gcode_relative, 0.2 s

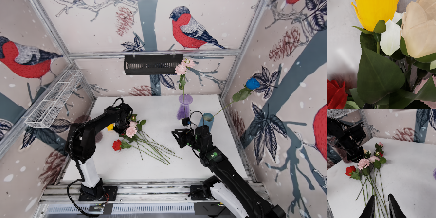R 251 -124 229, 65 68 -33, 63 -73 -26, 23. L 365 224 59, 12 18 -98, 86 -51 1, 23. Camera -120 -74 871, 64 1 -77, -1 -100 -2

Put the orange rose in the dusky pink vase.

T1 G91 G1 X0.0 Y0.0 Z0.0 A0.0 B0.0 C0.0 S24.2
T2 G91 G1 X0.2 Y0.0 Z1.1 A0.0 B0.0 C0.0 S22.1
